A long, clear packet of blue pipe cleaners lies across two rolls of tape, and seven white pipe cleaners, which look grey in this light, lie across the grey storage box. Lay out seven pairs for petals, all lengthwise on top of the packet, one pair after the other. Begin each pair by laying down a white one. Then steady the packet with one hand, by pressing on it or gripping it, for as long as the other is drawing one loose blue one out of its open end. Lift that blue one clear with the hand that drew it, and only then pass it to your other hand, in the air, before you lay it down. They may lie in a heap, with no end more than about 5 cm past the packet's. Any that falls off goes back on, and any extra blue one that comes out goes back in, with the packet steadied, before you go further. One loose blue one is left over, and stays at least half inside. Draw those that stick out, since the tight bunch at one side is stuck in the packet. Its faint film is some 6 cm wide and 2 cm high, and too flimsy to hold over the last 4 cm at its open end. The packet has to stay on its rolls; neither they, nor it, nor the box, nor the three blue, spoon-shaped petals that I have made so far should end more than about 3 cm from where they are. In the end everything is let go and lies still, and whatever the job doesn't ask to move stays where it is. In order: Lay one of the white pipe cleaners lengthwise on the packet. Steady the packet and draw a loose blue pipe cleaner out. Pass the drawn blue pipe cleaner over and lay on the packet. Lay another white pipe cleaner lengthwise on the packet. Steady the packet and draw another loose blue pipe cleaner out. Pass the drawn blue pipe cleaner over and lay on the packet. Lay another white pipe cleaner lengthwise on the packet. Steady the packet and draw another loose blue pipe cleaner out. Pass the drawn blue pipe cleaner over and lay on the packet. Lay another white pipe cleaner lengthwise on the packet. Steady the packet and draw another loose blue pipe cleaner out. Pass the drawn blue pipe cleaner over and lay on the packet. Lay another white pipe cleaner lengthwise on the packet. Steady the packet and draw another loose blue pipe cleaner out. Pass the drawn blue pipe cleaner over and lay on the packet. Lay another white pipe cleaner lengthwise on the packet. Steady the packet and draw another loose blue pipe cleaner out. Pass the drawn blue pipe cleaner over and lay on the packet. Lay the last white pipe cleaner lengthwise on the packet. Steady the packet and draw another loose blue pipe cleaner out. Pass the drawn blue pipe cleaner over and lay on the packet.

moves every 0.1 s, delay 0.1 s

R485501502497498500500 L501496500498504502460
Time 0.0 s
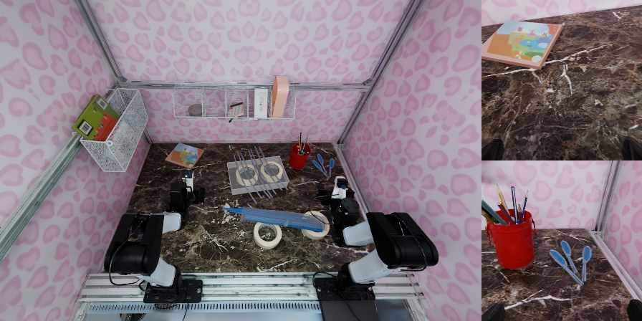C550 R600686371515513598599494486093 L443699377503548588599507493092

R470502505494497500500 L501492499496508504460
R458503507492496500500 L503487499495512506460
R471501508493499500500 L502483500497511505465
R476504507490501500500 L506485498496512506475
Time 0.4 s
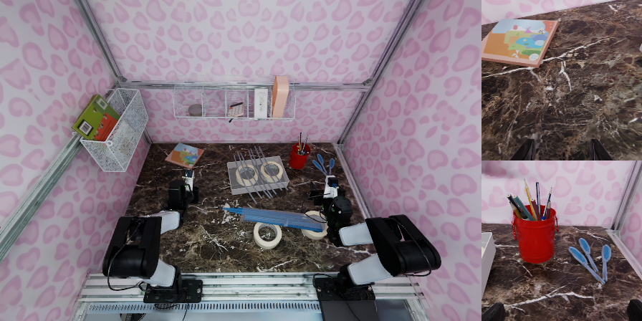C550 R588686372507517598600493494093 L443697377506551586599510487034

R474506507487501499500 L508490495494513506492
R465505508486499499500 L509490493493515507500
R472505506488499500500 L507489494494512505500
R475510504486500499500 L509491493494513506500
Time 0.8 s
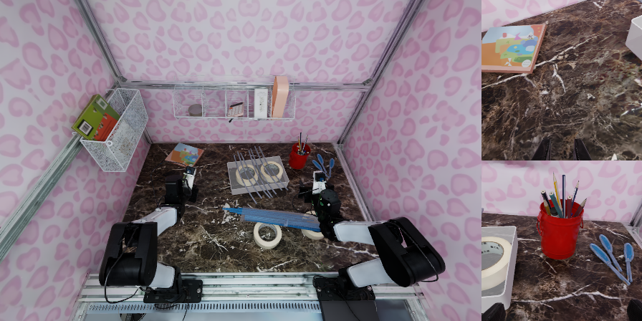C550 R575686375501527596600491501093 L445693376513556582595516474018

R473510503485499499500 L511493491494514506500
R463506506484498499500 L512494490493515507500
R471505504487498499500 L510493491495512505500
R473509503486499499500 L511493491495512505500
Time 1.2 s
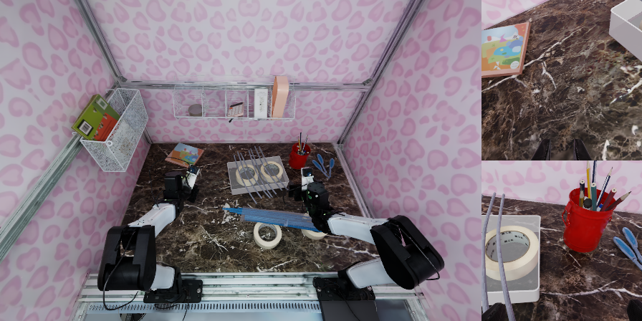C550 R565687376497537593599491507093 L447693375518562576591519464018

R472516502484499498500 L513495490495513505500
R463514504483497498500 L515495489494515506500
R471509503486498498500 L512494491496513505500
R472509502486499498460 L514495490495513505500
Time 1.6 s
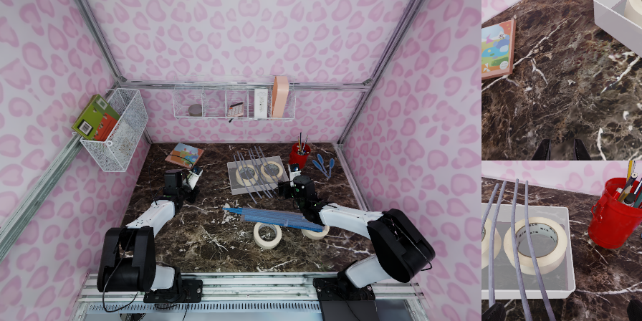C550 R553688378492549587599491514093 L449693373522567571586521454018

R470511502485498498460 L516496489495515505500
R461511504484497498460 L518496489494516506500
R471509501486497498468 L515497491495513504500
R470510500485497498478 L515500489494514505500
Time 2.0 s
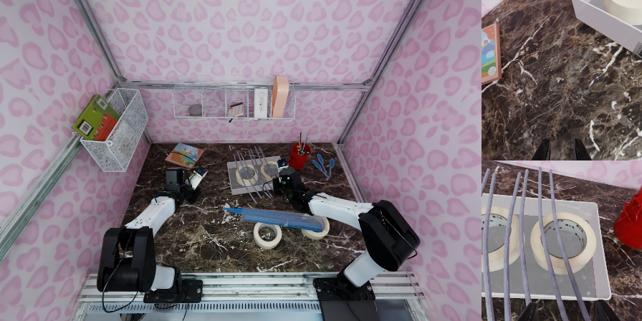C550 R540689381489560580598492520028 L452692371526572564578524442018

R468511499484496498493 L515503487493514505500
R459511502483495498500 L517503487492516506500
R467511498486495498500 L514503489493513504500
R468511496485496498500 L514504488493513504500
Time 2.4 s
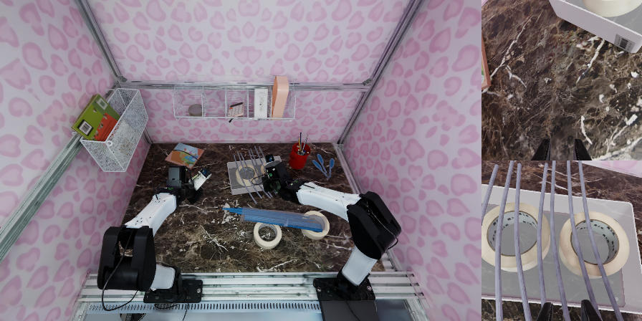C550 R530690383486568572596493526022 L455692369528576558570525433018

R467512496483495498500 L514504487492514505500
R459510500482494498500 L517504486491516506500
R468510497485495498500 L514502489493513504500
R470513493484495497500 L513503487492513504500
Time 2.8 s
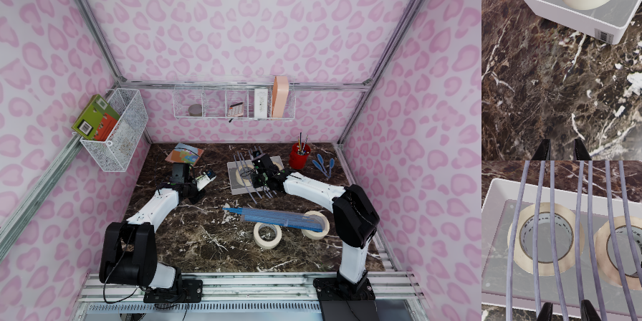C550 R516690385481576562594496533021 L458693367530581550559525423018

R469514493483495497500 L513504485492514505500
R461512497482494497500 L516504485491515506500
R470512493484495497500 L514503486492513504500
R486512488487497496500 L514504484491515506500
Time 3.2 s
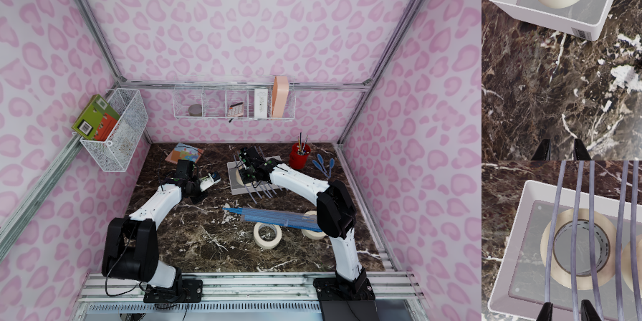C550 R506691387478582553592500538021 L461693365531585543550524417018

R500513485490499496500 L515505482489518508500
R504510489493501497500 L519505480488521510500
R502507493496501498500 L519506478487523512500
R501505495497501498500 L517507475486523512500
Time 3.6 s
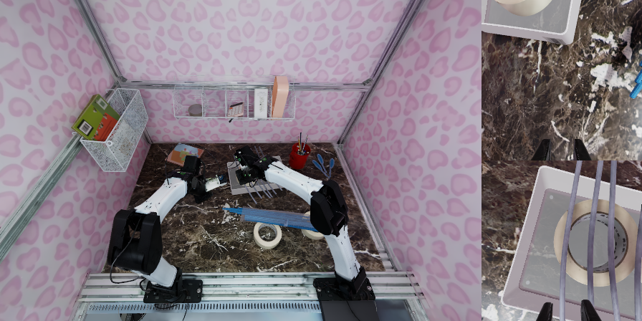C550 R504693385479586546592500540021 L468694363531590530530520407018

R500505496497501499500 L515508474485523513500
R499504497 L513508474485521513500
R499503498 L510507475486519512500
R499501499 L507505475488516510500
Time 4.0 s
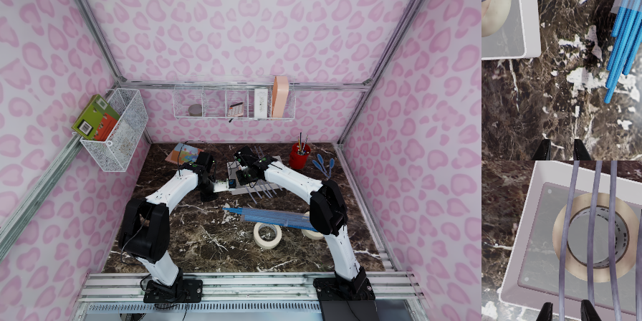C550 R504694384481587545592500539021 L473695361526595517510515402018

L502504479490511507500
L501503481491509506500
L502503483491509506500
L505503484491510507500
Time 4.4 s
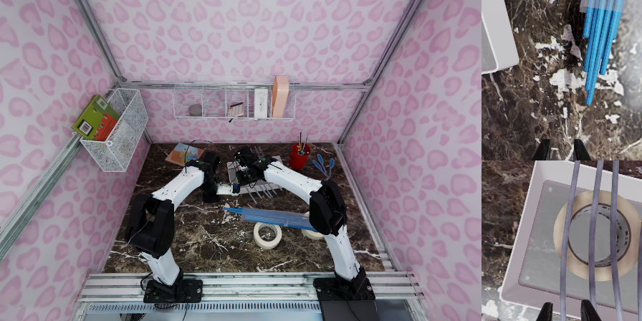C550 R504694384481588544592500539021 L475696358521598508497509400018

L506502483491511507500
L504502483491510507500
L501502484492507505500
L498502485492504504500
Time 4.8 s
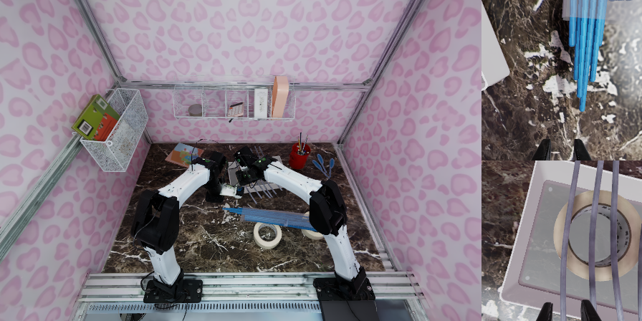C550 R504694384481588544592500539021 L478696357517598504489506401018

L497501487493503503500
L498500488494502502500
L498500489495502502500
L498500489495501502500
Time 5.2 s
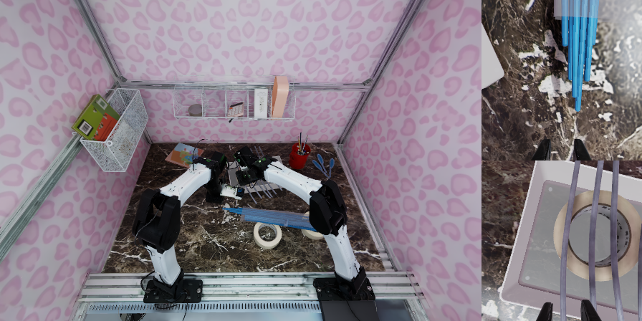C550 R504694384481588544592500539021 L478696356516599501487504401018

L499500491495501501500
L500500493496501501500
L500501496
L500501497
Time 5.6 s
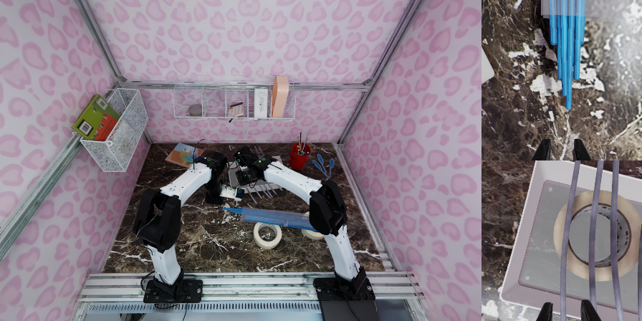C550 R504694384481588544592500539021 L477696354514599498486500401018

hold
hold
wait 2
R499507500
R498514500
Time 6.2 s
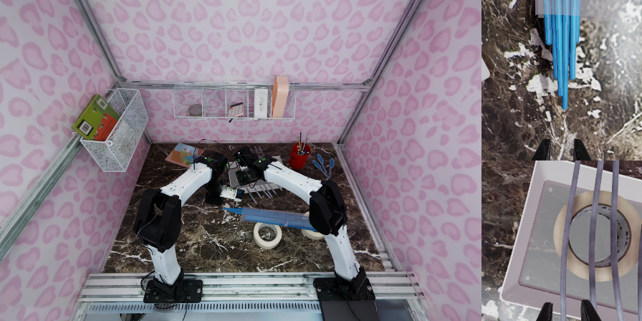C550 R504694384481588544592501539021 L477697353514599497486499401018

R498521499
R500527496
R502531495
R502530496
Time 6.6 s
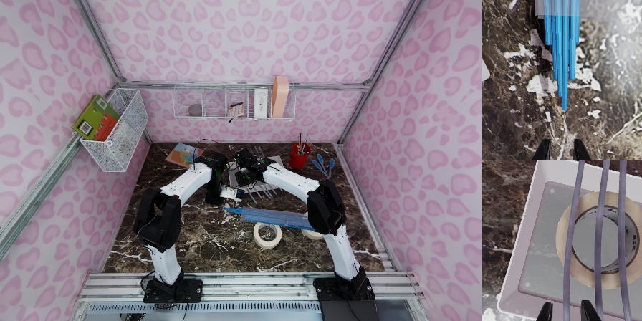C550 R503698385480587545592501539021 L477696353514599496486498401018

R502524498
R501520498
R502514498
R503510497
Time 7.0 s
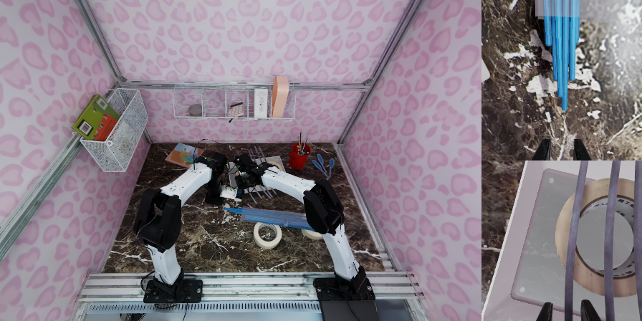C550 R503704385480587545592501540021 L477696353514599496486498401018

R503509496
R504509495
R504509495
R505510494498500498500
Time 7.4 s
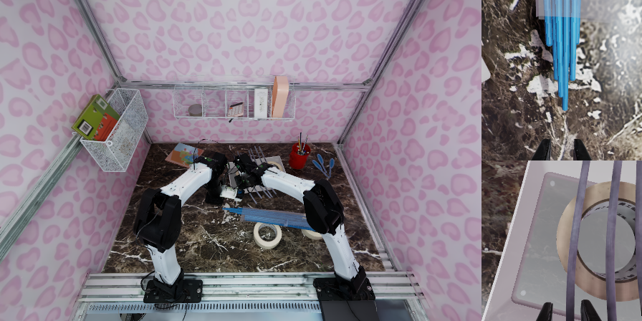C550 R503704385479587546592501540021 L477696353514599497486499401018

R504508495498500498479
R502504497499500499479
R500500499500500499494
hold
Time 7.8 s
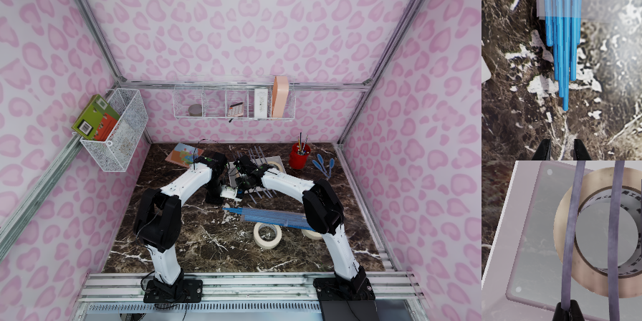C550 R504706384480587544592501540002 L477696353514599497486499401018

hold
hold
R502490501500499499499
R502480501500497499499
R507463496500490500499
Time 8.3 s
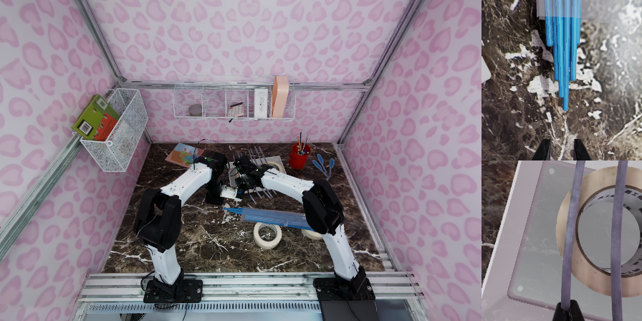C550 R503706383481588544592500540002 L477696353514599497486499401018

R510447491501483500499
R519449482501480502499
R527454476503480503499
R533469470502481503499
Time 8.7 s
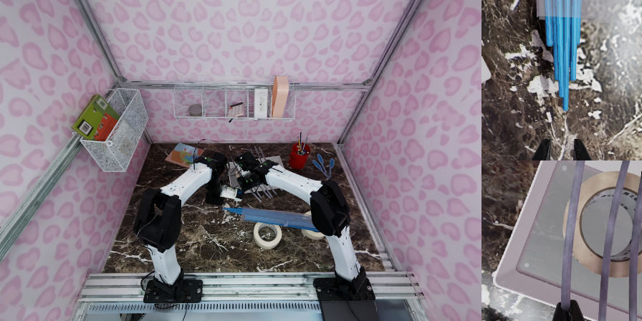C550 R508696378476589539584500554002 L477696353514599497486499401018

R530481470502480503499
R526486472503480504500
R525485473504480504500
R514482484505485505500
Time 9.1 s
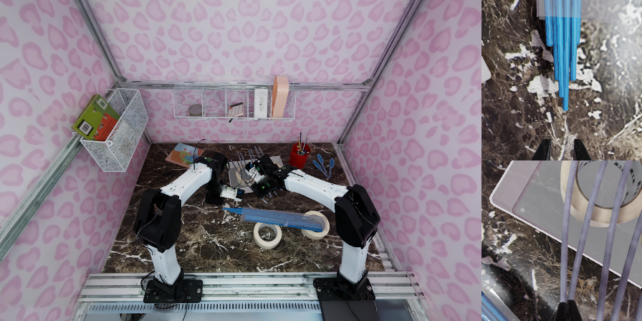C550 R520697368472590533576500565000 L477696353514599497486499401018

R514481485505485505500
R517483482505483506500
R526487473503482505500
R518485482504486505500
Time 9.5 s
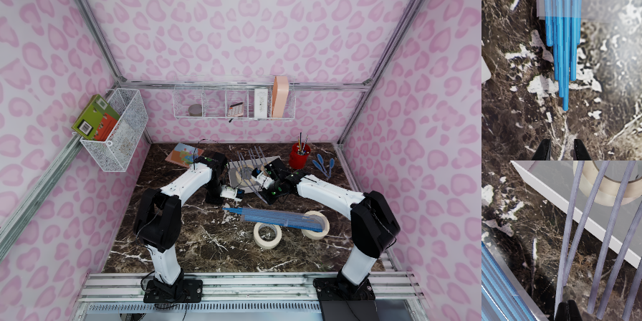C550 R527696361467590529567501574000 L477696353514599497486499401018

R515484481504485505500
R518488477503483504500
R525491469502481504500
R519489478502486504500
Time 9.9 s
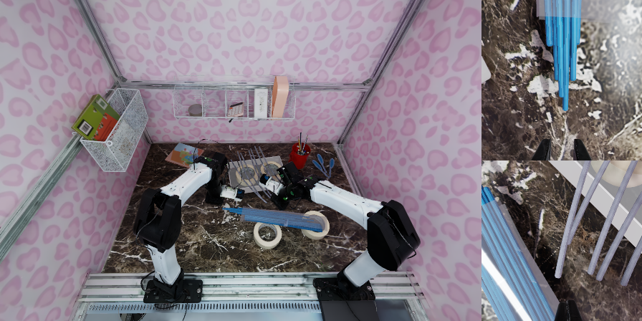C550 R536695353462589525556501583000 L477697353514599497486499401018

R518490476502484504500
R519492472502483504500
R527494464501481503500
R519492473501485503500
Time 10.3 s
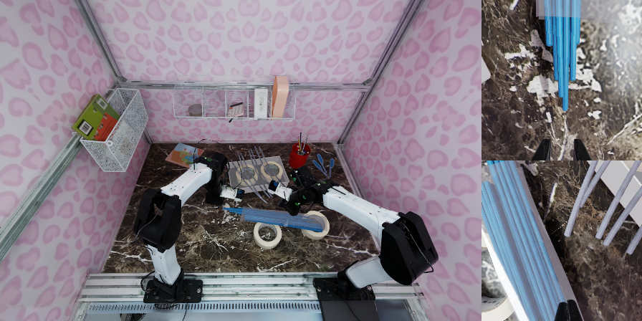C550 R544695347458589521545500589000 L477697353514599497486499401018

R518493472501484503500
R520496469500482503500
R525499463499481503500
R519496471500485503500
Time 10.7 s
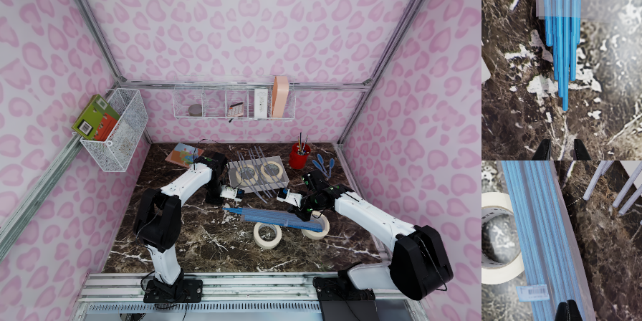C550 R551694341456588517535500594000 L477697353514599497486499401018

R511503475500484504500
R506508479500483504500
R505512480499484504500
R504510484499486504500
